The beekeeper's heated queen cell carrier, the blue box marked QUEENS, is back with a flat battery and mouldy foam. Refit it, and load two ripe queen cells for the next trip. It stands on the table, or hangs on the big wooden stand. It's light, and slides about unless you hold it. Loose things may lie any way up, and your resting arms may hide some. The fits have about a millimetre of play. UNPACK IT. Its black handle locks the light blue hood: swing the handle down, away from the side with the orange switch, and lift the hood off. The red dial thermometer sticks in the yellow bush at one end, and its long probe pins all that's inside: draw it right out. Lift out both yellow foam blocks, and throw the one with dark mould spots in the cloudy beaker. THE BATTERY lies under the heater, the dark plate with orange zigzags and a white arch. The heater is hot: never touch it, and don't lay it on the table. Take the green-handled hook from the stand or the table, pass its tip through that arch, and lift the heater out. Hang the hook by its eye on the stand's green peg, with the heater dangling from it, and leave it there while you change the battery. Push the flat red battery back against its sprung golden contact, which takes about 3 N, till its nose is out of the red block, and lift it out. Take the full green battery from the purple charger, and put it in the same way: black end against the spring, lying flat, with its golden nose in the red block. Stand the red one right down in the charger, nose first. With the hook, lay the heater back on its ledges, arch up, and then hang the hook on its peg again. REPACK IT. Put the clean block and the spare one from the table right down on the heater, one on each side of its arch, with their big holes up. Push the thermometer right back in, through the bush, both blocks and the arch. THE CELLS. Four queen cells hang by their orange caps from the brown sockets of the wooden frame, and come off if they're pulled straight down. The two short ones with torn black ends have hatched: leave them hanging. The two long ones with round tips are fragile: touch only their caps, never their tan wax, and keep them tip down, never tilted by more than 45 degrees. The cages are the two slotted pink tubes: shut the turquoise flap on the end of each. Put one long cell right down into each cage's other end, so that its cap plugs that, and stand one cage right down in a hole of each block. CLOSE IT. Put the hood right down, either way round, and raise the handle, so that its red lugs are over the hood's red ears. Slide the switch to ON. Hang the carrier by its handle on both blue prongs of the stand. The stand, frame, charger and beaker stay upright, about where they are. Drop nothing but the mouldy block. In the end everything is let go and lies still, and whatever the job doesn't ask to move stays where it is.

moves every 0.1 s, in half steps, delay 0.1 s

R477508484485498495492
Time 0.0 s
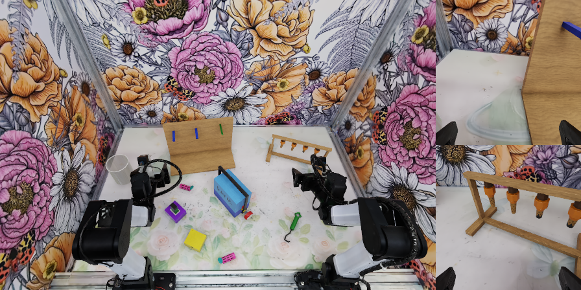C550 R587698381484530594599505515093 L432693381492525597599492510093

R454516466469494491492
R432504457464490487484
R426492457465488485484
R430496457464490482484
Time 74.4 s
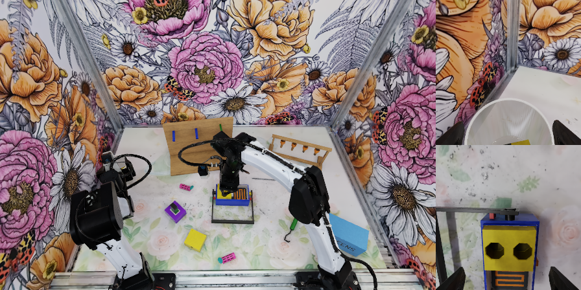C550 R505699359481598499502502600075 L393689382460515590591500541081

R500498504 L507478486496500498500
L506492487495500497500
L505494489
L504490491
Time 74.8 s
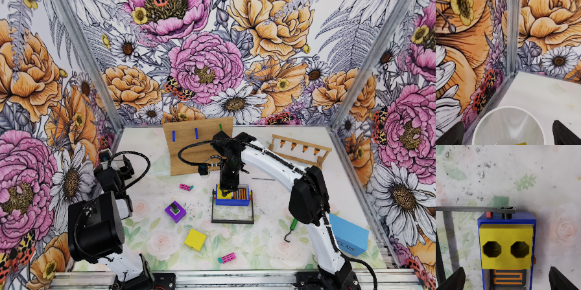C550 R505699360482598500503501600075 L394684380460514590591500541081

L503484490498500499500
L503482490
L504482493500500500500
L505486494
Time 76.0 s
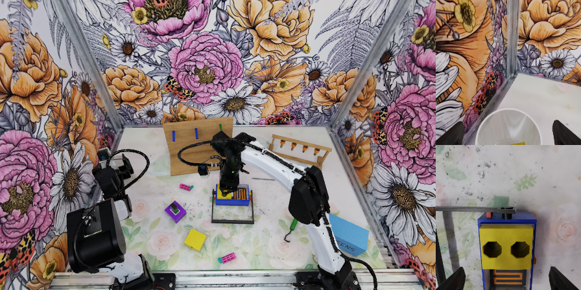C550 R505699360483598500503500600075 L395680379460514590591500541081

hold
hold
hold
hold
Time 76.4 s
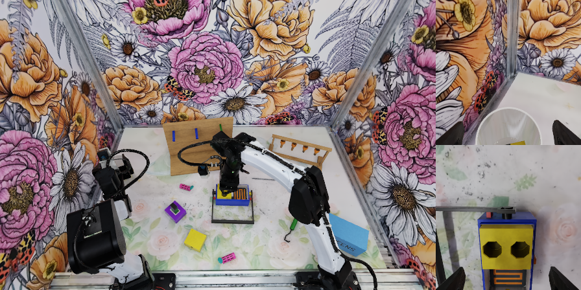C550 R505699360483598500503500600075 L395680379460515590591500541081

R494518504504500502500
R488536510506502505500
R493550505505502503500
R494548504
R494532504505502503500
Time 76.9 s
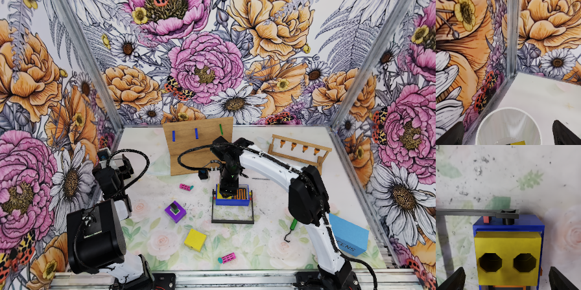C550 R505707359484599499503501600075 L395680379460515590591500541081

R496522503
R497506505
R497498505
R497490505
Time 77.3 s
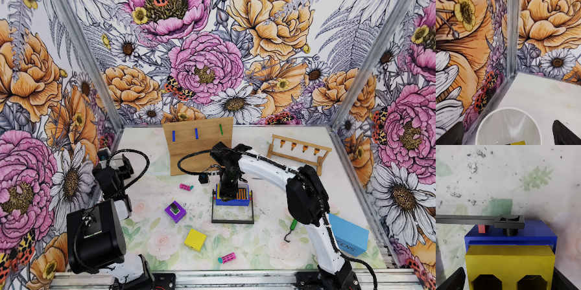C550 R505712359483599500503501600075 L395680379460515590591500541081

R498490504
R501490503
R502490501
R502490501502500501492
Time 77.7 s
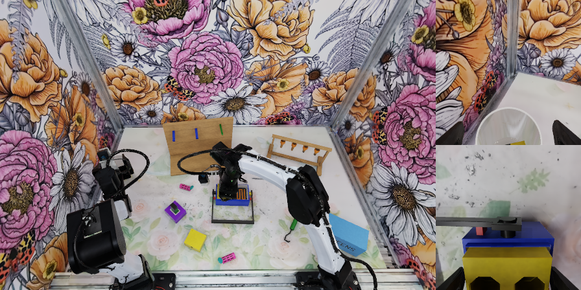C550 R505712359483599501504500600075 L395680379460515590591500541081

R502490501502500501492
R500490500500500500484
R500492500500500500484
R500492500500500500492
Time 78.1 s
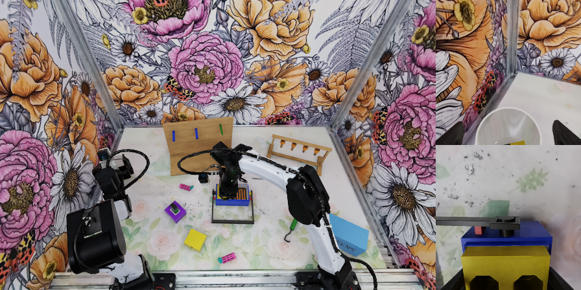C550 R505712360483599501504500600069 L395680379460515590591500540081

R499492502502500501492
R507478495497500496492
R513464487494500495490
R508438493497500496490
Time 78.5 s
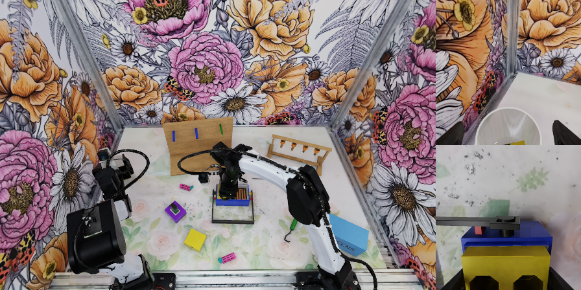C550 R505711359484599500504500600069 L395680379460515590591500540081

R496420504503500504490
R504414487506500505490
R519418462504500504490
R536428435
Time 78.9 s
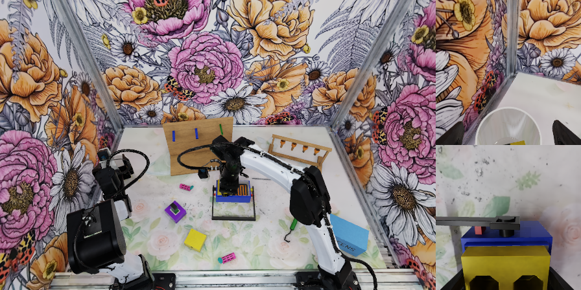C550 R506702359483599501504499600069 L395680379460515590591500540081

R542436425501500503490
R535452433
R535472433
R535486433
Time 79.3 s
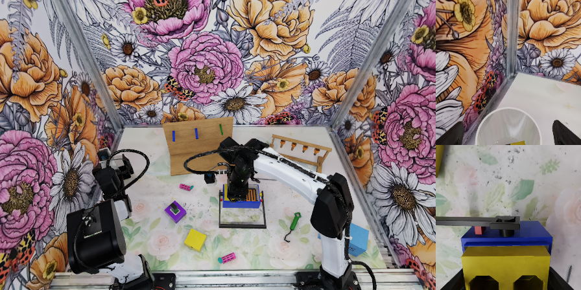C550 R512691347483598502503499600069 L395680379460515590591500540081

R535496433502500501490
R533500434504498504490
R526504437507498508490
R518506449507500508490
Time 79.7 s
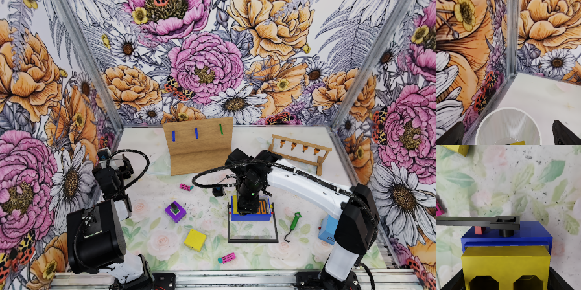C550 R520691333484599501502500600069 L395680379460515590591500540081

R515522456505500507490
R511540461505502507490
R514554458504502506490
R515558456504500506490
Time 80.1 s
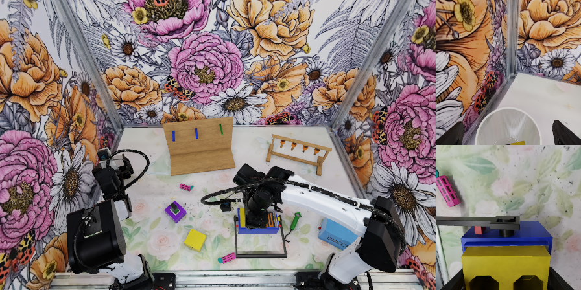C550 R526695323483599501501499600069 L395680379460515590591500540081

R509552464504500506490
R504546473505500507490
R498538481505500507490
R498534490504500506490
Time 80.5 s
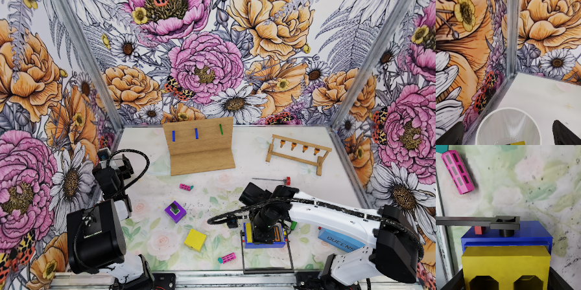C550 R531704315484599501499499600069 L395680379460515590591500540081

R497530496503500504490
R496526498
R496522498501500503490
R496520498500500500490
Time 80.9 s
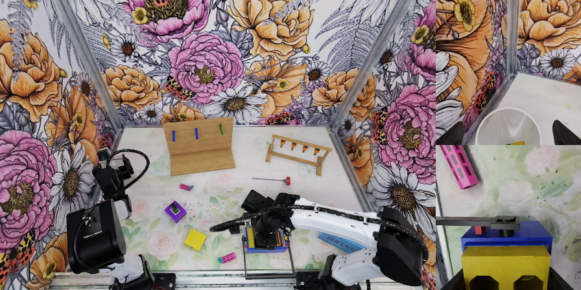C550 R532709312484599501499499600069 L395680379460515590591500540081

R496518498
R497518496
R500522496498500499490
R501518498
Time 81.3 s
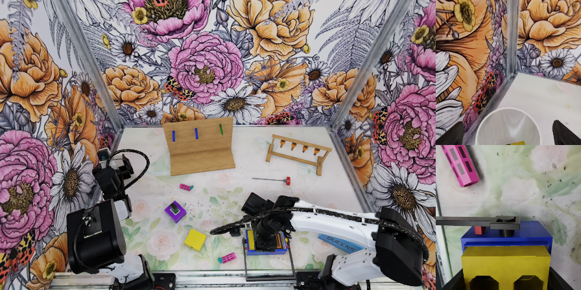C550 R533711311485599500499499600069 L395680379460515590591500540081

R497512501
R495510502
R495510502
R495510502
R495510502
R495510502
R496510500
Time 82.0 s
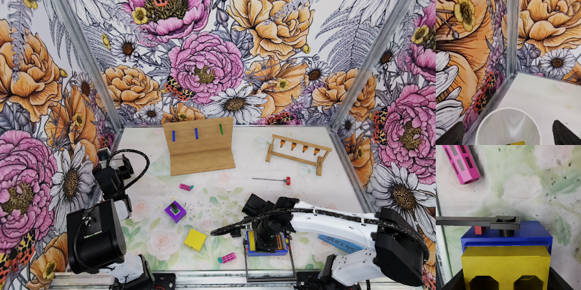C550 R533712311485599500499500600069 L395680379460515590591500540081

R497508501
R497508501
R497508501
R497508501
R497508501
R497508501
R497508501
R497508501
R497508501
R504492500497500496490
R513476497496500494490
R506460505497496496490
R501444512500494500490
R492442539502494501490
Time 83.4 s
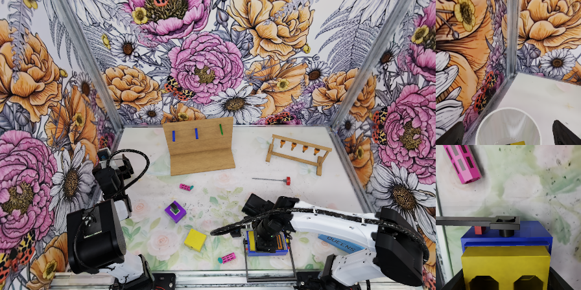C550 R533710311485599500499500600069 L395680379460515590591500540081

R487450563
R488464579
R488474583497496496490
R494478553496494498490
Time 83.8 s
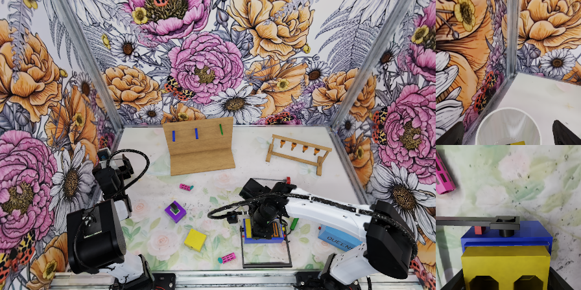C550 R530706322484599502500498600069 L395680379460515590591500540081

R488476552496494498490
R483474556496494500490
R484474546496494500490
R478476554
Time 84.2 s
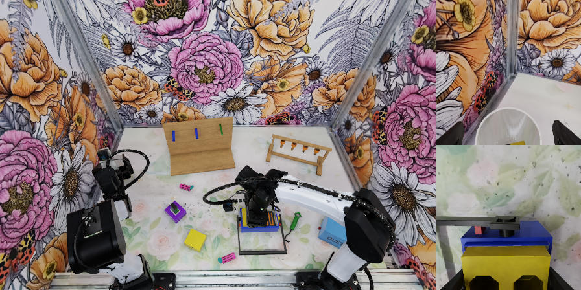C550 R527706332485599501501500600069 L395680379460515590591500540081

R472474553498496499490
R476476539
R469476545
R464474545496498498490
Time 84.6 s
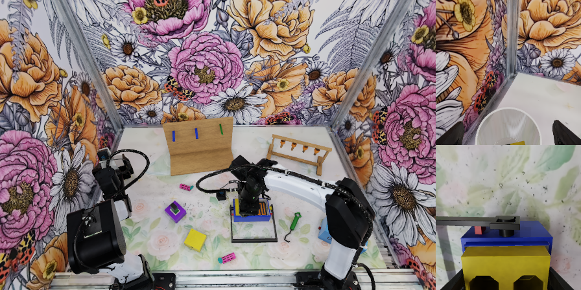C550 R522706341485599501500499600069 L395680379460515590591500540081

R449474553495496497490
R441476556495496497490
R444476550497496501490
R451474545499496502490
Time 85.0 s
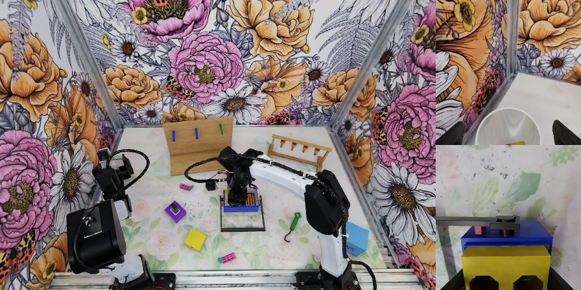C550 R511707351484599502500498600069 L395680379460515590591500540081

R460474536
R471484528499496502490
R479496521
R495496506
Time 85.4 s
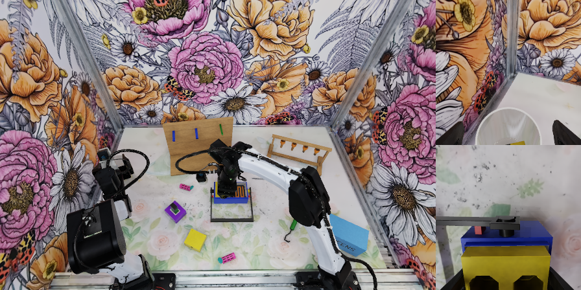C550 R503707359482598503500497600069 L395680379460515590591500540081

R500500500
R504498496
R504494496
R508498493498498499490
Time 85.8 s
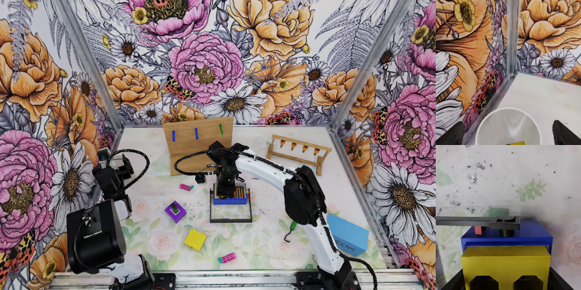C550 R502711360484599502500498600069 L395680379460515590591500540081

R508496493496498498490
R509498491
R509498491
R509498491
R509498491496496498514
R509498491496498498510
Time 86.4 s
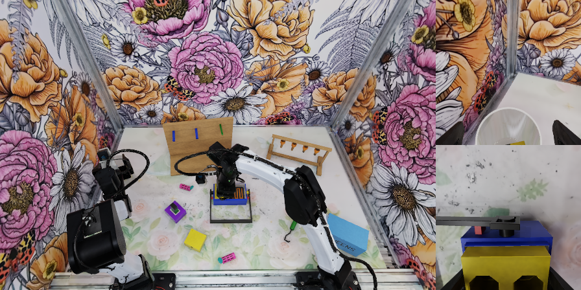C550 R502712360483599502500498600070 L395680379460515590591500540081

R509496491496498498507
R509494491
R507490495
R505490494
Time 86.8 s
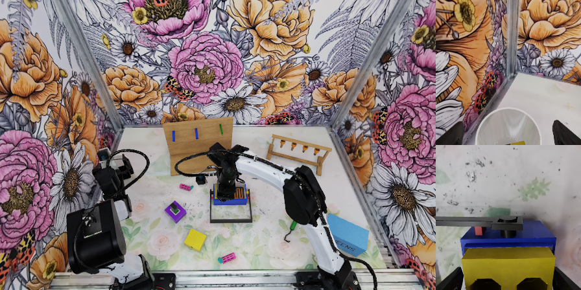C550 R503713360484599502500498600079 L395680379460515590591500540081

R505486494
R506484492496498498500
R505478494
R503474495
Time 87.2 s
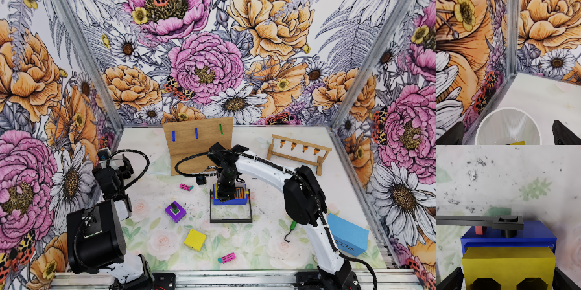C550 R503712359484599501499498600079 L395680379460515590591500540081

R502478496
R500484500
R498488504
R497488505
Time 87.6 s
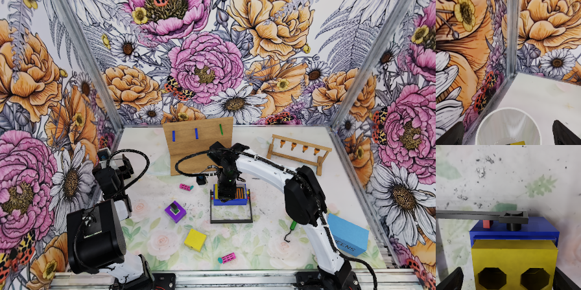C550 R504711358485599499498501600079 L395680379460515590591500540081

R497488505
R497490505
R495490506
R495492506
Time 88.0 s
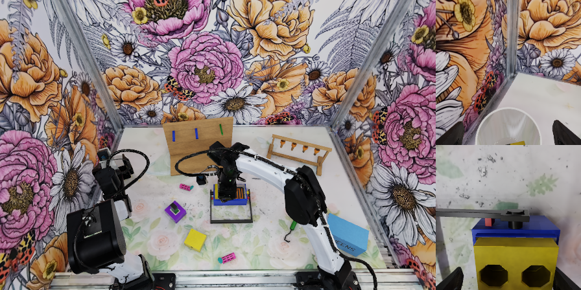C550 R504710358485599499498501600079 L395680379460515590591500540081

R495496506
R498500504
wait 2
R500502509502502501500
R503504513
R504504515
R505504513
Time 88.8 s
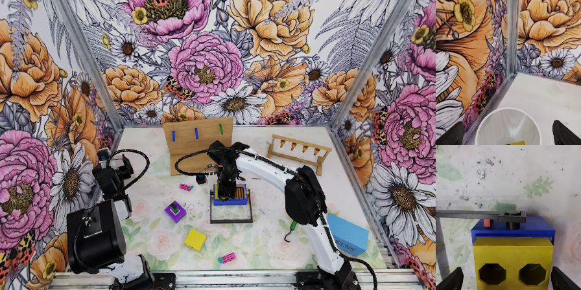C550 R503709359485599499498500600079 L395680379460515590591500540081

R504506511
R504508506
R502510505
R502510505
R503510504
R503510504500500500492
R503510504500500500492
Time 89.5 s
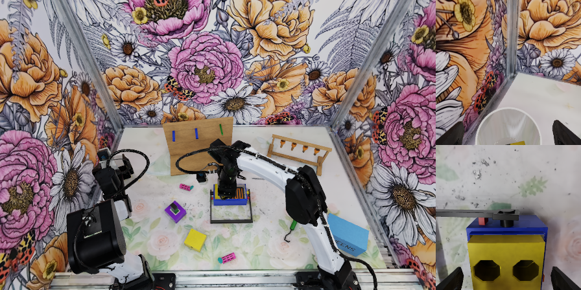C550 R503709360484599500499500600077 L395680379460515590591500540081

R502510501500500500484
R503510499499500497484
R502510496499500497484
R503510499499500497484
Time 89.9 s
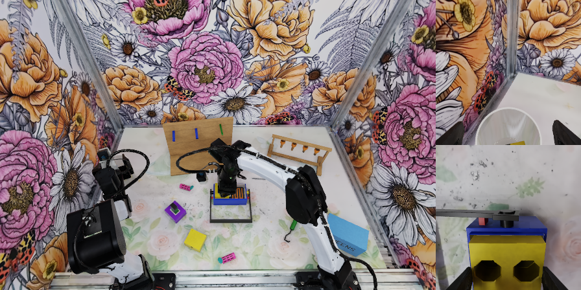C550 R503709360483599501499499600062 L395680379460515590591500540081

R504510497499500497492
R503510499499500497492
R503508499499500497492
R504508497
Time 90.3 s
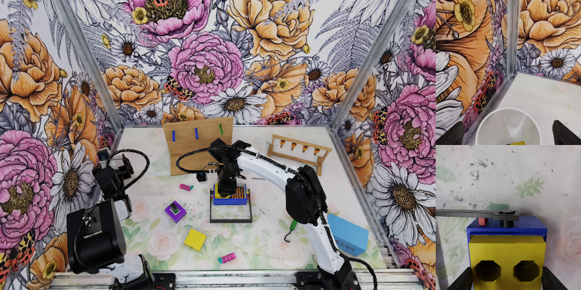C550 R503709360483599501499499600062 L395680379460515590591500540081

R503508499
R503508499
R503508499
R504508497
R502508496
R502508496
R502508496
R501508498
R501508498
R502508496
R502508496
R510492489496500496490
R518478482491500491490
R510454489496502496490
R501428498500502500490
R510414476
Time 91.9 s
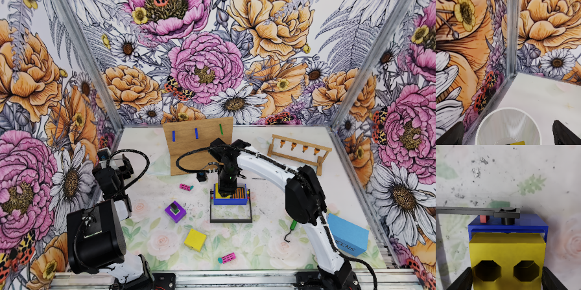C550 R504707360485599500499500600062 L395680379460515590591500540081

R523408449
R538412427
R544400415503502504490
R539402421505504507490
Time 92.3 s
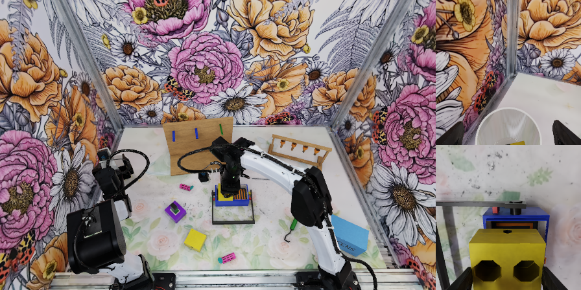C550 R508701355486599499498501600062 L395680379460515590591500540081

R536422426506504510490
R539442426505504509490
R537454425503504508490
R532462426507504512490
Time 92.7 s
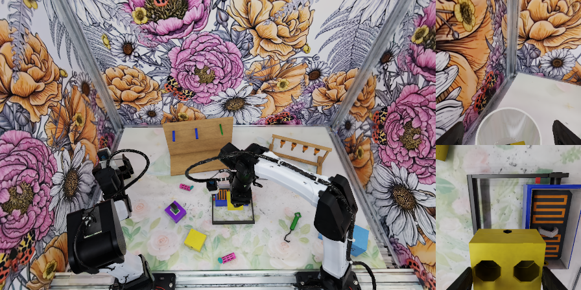C550 R516695342488599498498502600062 L395680379460515590591500540081

R527466426510504516490
R522468437510506516490
R515482447510506516490
R512500453510506516490
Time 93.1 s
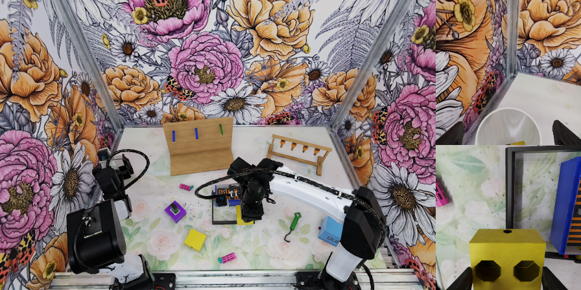C550 R523696329488599499498501600062 L395680379460515590591500540081

R516518450507506512490
R515522452507504512490
R507518459508504515490
R503514466508502515490
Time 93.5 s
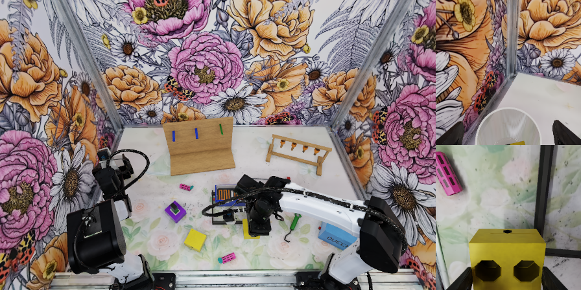C550 R529704319489599498498501600062 L395680379460515590591500540081

R496504476508502515490
R494500486506504514490
R491496491505504512490
R492494494504504511490
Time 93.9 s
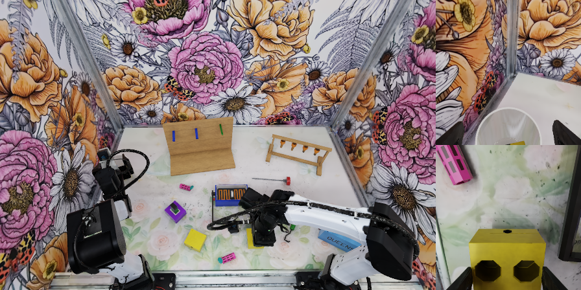C550 R533710314489599499497501600062 L395680379460515590591500540081

R492490494504502511490
R491488496504502511490
R492486494503502508490
R489484495503502508490
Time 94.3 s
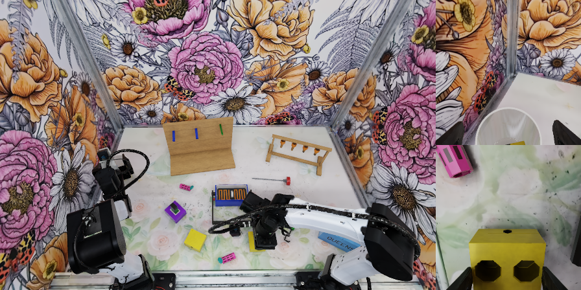C550 R534714312489599498497502600062 L395680379460515590591500540081

R490486493503502508490
R492486494503502508490
R490482497503504508490
R488476501504504511490
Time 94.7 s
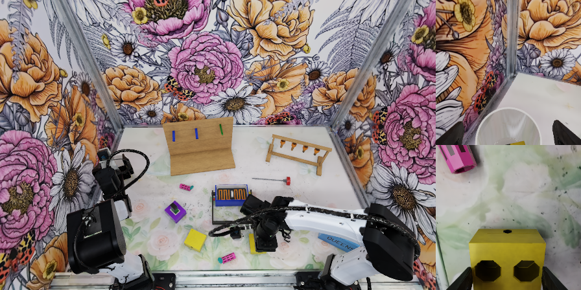C550 R535715311490599498497502600062 L395680379460515590591500540081

R486476502504504511490
R488476501504502511490
R488476501503502508490
R488478501503502508490
